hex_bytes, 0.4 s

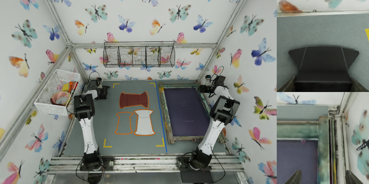R 576 783 676, -2 74 67, 100 1 2, 67. L -340 844 713, 1 69 72, 100 1 -3, 79. Camera 870, 0 78 63, 100 0 0

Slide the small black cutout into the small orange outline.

8008008008008008004A761186E5F780F7C17DB318
